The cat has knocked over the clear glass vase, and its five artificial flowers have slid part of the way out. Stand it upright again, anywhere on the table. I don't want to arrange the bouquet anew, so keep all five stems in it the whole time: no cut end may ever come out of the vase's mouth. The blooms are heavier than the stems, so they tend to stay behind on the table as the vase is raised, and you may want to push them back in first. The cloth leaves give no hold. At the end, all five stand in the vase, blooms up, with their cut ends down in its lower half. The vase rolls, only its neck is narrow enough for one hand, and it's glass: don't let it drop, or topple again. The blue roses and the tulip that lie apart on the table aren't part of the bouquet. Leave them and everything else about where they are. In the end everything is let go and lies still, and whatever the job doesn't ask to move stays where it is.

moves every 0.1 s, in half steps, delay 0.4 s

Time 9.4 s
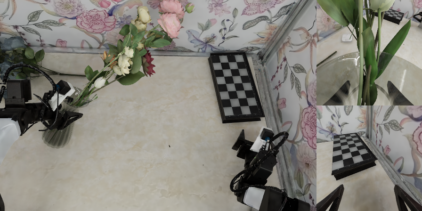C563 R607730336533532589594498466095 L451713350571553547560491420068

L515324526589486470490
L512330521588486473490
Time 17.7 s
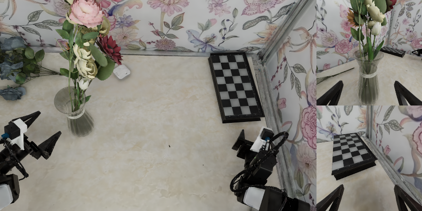C563 R607730336533532589594498466095 L435700331566495575575500434094

done
